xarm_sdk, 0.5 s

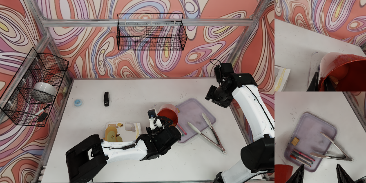R 356 -313 243, 32 -14 -94, -53 -85 -6, 56. L 297 -28 189, 95 -3 -30, 7 -94 32, 10. Camera -109 71 890, 64 0 -77, -1 -100 -1
right.set_servo_cartesian([355.8, -313.4, 242.6, -176.5, -20.1, -33.1])
right.set_gripper_position(517)
left.set_servo_cartesian([297.2, -28.2, 188.8, 132.7, -64.0, 48.3])
left.set_gripper_position(96)

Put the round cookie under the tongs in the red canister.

right.set_servo_cartesian([379.7, -342.0, 240.6, -180.2, -24.2, -30.5])
right.set_gripper_position(513)
left.set_servo_cartesian([269.2, -45.4, 193.9, 143.4, -50.6, 29.4])
left.set_gripper_position(3)
